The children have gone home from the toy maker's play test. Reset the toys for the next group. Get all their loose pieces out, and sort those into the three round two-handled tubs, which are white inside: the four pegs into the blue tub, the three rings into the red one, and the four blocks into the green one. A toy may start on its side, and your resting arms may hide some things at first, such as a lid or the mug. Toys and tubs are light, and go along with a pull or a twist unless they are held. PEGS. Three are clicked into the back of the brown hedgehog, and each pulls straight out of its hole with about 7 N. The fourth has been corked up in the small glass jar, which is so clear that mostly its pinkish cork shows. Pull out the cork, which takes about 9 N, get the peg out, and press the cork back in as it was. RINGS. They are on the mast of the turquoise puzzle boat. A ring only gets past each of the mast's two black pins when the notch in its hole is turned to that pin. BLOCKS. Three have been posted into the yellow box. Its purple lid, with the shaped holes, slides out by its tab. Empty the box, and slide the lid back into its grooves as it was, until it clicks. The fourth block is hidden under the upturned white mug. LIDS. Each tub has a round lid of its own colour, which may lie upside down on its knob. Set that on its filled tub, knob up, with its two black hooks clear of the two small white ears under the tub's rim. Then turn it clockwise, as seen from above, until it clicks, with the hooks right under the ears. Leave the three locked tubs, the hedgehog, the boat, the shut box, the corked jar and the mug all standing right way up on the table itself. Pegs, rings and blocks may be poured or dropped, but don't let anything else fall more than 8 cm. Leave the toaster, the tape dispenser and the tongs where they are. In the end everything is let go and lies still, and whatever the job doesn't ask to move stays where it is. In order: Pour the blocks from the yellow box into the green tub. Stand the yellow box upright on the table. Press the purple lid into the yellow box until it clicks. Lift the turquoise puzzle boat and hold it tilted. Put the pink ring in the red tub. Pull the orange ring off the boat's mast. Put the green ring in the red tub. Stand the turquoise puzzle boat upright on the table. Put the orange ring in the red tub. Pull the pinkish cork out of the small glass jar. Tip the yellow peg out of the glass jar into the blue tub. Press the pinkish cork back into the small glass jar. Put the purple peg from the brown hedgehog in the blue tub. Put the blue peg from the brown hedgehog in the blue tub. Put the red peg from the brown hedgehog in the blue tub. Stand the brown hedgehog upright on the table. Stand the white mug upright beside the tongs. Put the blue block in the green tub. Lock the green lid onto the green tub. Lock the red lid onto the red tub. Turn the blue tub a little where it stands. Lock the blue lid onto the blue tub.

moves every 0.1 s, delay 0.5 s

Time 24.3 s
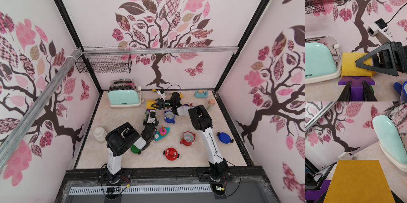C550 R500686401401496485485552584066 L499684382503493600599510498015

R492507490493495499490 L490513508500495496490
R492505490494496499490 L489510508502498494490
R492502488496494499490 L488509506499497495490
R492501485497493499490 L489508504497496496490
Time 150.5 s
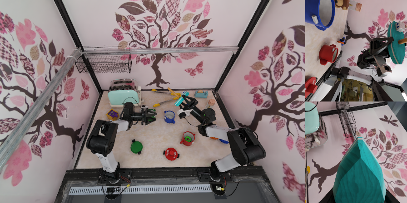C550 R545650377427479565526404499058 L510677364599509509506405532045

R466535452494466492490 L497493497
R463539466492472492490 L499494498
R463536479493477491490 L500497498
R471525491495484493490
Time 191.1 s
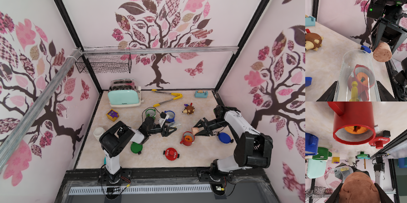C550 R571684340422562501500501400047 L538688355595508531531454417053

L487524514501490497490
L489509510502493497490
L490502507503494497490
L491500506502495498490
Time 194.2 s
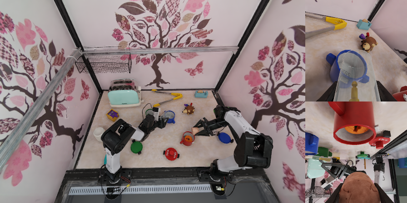C550 R571684340422562501500501400047 L527699377569528566570450448053

L505487495491501508490
L505486494491500508490
L505486494491500509490
L505486494490500509490
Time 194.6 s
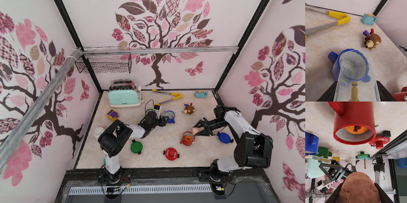C550 R571684340422562501500501400047 L528699378566539564574451454053

L505486495490500508490
L504489494489500508490
L503493493488500509490
L504497493487500510490
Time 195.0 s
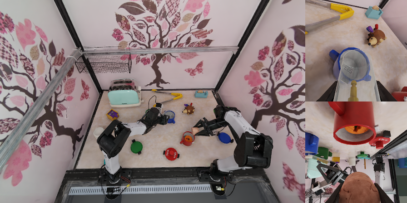C550 R571684340422562501500501400047 L528698379562550561578453459053

L504501493486500511490
L503506492485500512490
L501509490485500512490
L500508490485500512490
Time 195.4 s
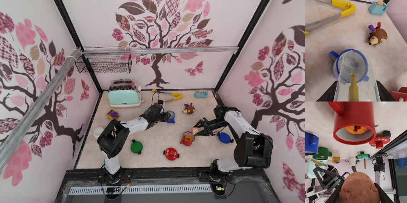C550 R571684340422562501500501400047 L530694380558558558581455463053

L500506489485500512490
L501504490485500512490
L500504489485500512490
L500504488485500512490
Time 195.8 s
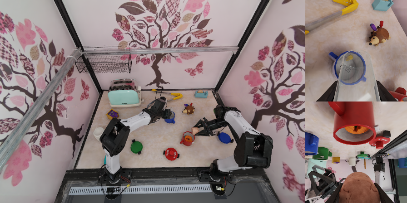C550 R571684340422562501500501400047 L531693382553567552585458468053

L498506486485500512490
L497506485486500512490
L496506483488500509490
L495505483491501507490
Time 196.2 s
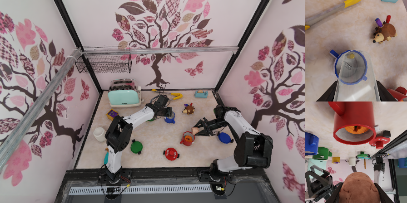C550 R571684340422562501500501400047 L533693383547576546588461473053

L495505483493501506490
L497502486495501504490
L499500488496501503490
L500500490497501503490
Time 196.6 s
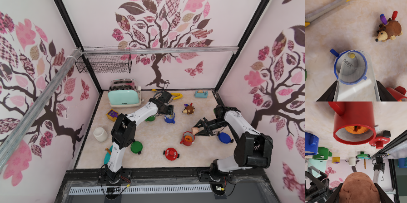C550 R571684340422562501500501400047 L533693384541582539591465477053

L500499493498500502490
L499500497
L498502499
L498501500
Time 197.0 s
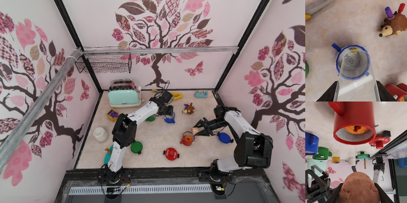C550 R571684340422562501500501400047 L532694381539585535592467478053

hold
hold
hold
R500490494507499502490 L500491501
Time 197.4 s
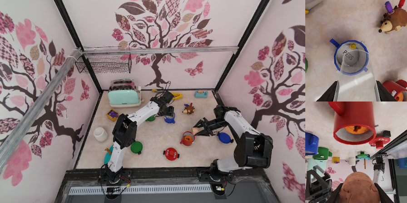C550 R571684340422562501500501400047 L532694379537586534592469478053

R500480488514499505490 L500481500
R496468476519499506490 L502469496502504498490
R491462464518499507490 L502462491504507497490
R484468464511500506490 L503465478508514494490
R480476469504501506490 L505462467514521491490
R478491482498501505490 L509458454521529485490
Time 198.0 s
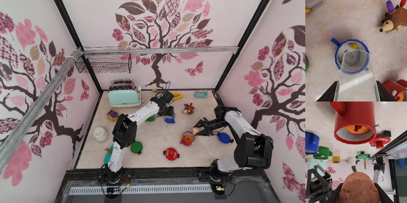C550 R572681340421562505500508400047 L532692379537587534593469478053

R477500491495500504490 L517454451527534479490
R481504500497500503490 L522457449533538474490
R485504504500499502490 L525460449536540471490
R491503506 L526462447538541470490
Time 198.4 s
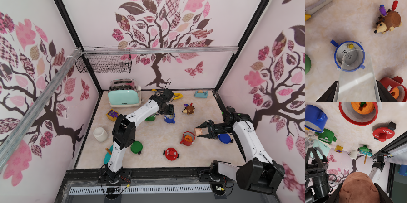C550 R569669330420556519498530405047 L531688376540585533591469471053

R495503505 L527460446539542468490
R497504504 L526458447539541467490
R498504503 L523459447539540467490
R498504502 L519460452536535469490
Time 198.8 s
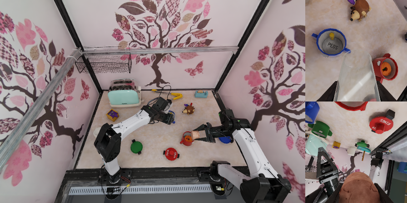C550 R563668327418555517499528404047 L532683357563571532571465439053

R498504501 L516462454534532471490
R498504501 L513462464528525475490
R498502501 L509464472524519479490
L506467482518513484490
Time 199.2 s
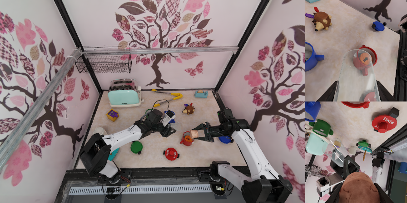C550 R562668328418554518499529404047 L537682340586547520536473411053

L502474487513509488490
L501479490509506491490
L499484491507505493490
L499486491507505494490
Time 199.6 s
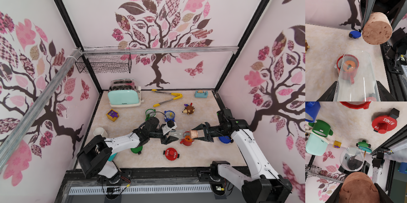C550 R562669328418554517499529404047 L542679330596527506510488401053

L499487491506505494490
L499487492505504495490
L499488495504502496490
L500492497503501497490
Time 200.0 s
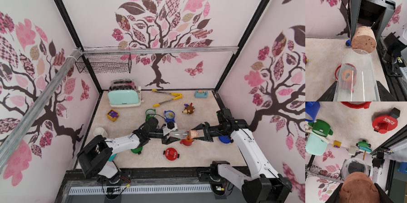C550 R562669328417554517499529404047 L543676329598522504506494400053

hold
L500503501
L500505501
L500504501
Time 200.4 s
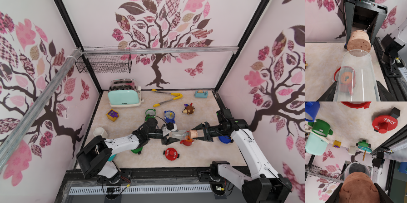C550 R562669328417554517499529404047 L542673327599517502502498400053

L500504501
L500503501
L500503502
L500503501
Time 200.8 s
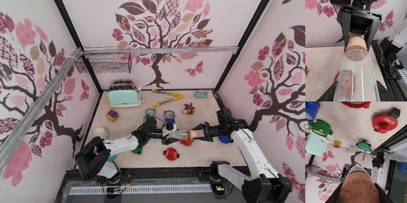C550 R562669328417554517499529404047 L542672326599515501501500400053

L500503501
L500503501
R499501499500502499490 L500503501
R497502499499503497490 L500503501
R495501499501503497490 L500502501
R496501500503502496490 L500502501
R499502503502502497490 L500502501
R502502505502502497490 L500502501
R502502505502502498490
R502502504
R501502504
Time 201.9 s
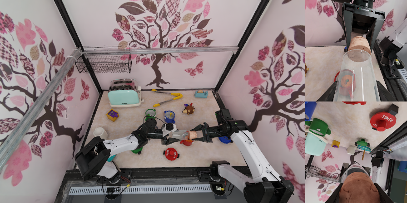C550 R560669326418554516500528404047 L542672327599515501501500400053

R502502503
R501502502
R501501501
hold
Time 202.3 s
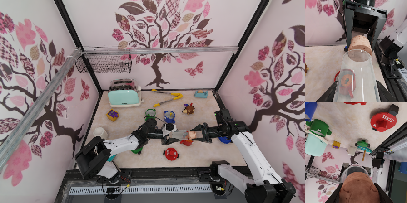C550 R560669327418555517499528404047 L542672327599516502502500400053

hold
hold
hold
R499502501
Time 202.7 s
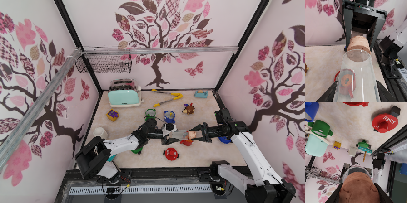C550 R560669327419556519498529404047 L542672327599516502502500400053

R498504503499499501490 L501499500
R497504502
R496502502
R496501502 L501498500
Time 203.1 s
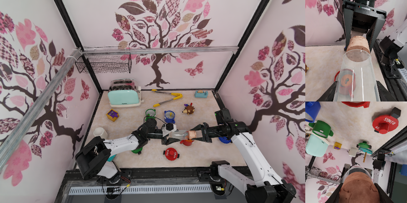C550 R560669327420556519498530405047 L542672327599516502502500400053

R496501504 L501497500
R497499503 L501497500
R498497504 L501497500
R499495501 L501497499
R499494499 L501496499
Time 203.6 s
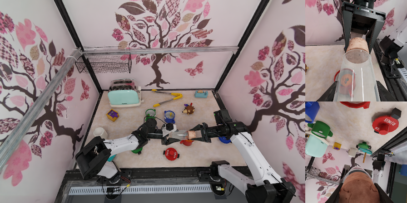C550 R559670328419556518499530405047 L542673327599516501502499400053

R499494497 L501496499
R499495495 L501496499
R499498495 L501497499
R499501495 L501497500
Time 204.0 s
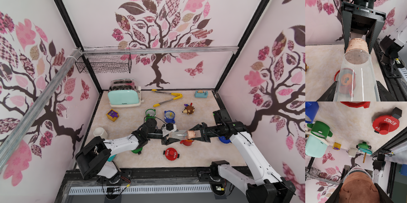C550 R559671328419556518499528404047 L542673327599517502502499400053

R498504498
R498505501 L500498501
R498502504 L500497501
R498500507 L500496501
R498495506 L500496501
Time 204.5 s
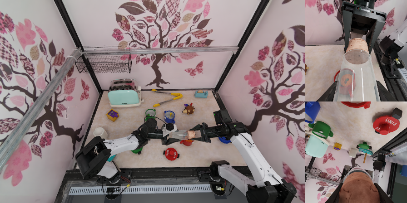C550 R559670328420556519498530405047 L543673326599517501502499400053

R498491506 L500495500
R498491502 L501494499501502498490
R497493497 L501494498501502498490
R496495497501499502490 L501495497
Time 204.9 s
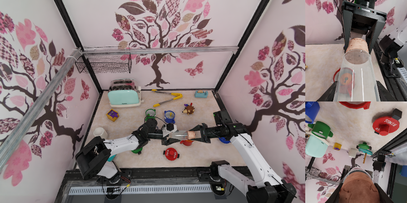C550 R559671328419556519498530405047 L542674326598518502502498400053

R495495497501498502490 L502495497501502498490
R495497499500498502490 L502496499
R496498500 L501497499
R496498500 L501497500
